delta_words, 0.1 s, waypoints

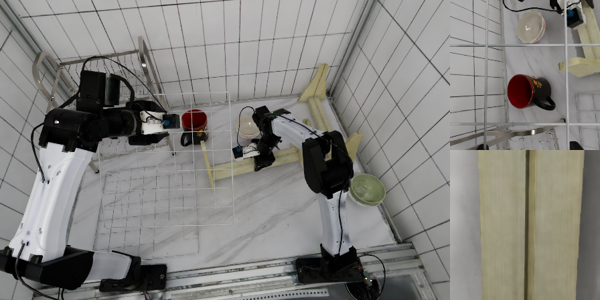R 93 830 482, -28 95 -12, -23 5 97, 47. L -176 494 413, 49 67 56, 2 63 -77, 52. Camera 864, -2 83 55, 100 3 0

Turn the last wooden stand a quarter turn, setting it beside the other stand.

R right 15 up 49 away 18 tipaway 2 cw 4 tipleft 1 close 45 L near 1 tipaway 0 close 40
